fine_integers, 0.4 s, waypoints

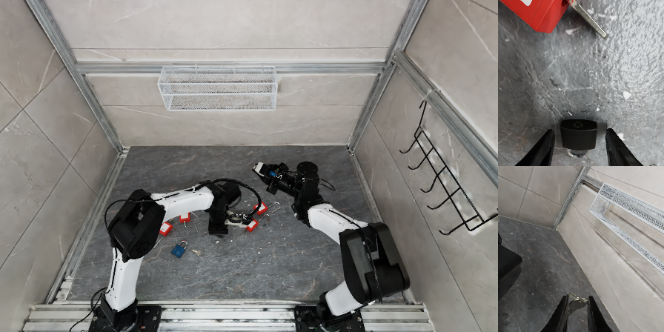R 399 -92 256, 59 80 -7, 71 -47 52, 16. L 296 44 20, 0 -1 -100, -100 -1 0, 52. Camera -120 -65 880, 65 0 -76, 0 -100 0
39944,-9225,25560,-15641,-14363,-19393,1574,29556,4357,1973,22283,-22089,63,5179

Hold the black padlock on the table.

39944,-9225,25558,-15645,-14352,-19387,80,29674,4712,1278,22315,-22043,-104,5224
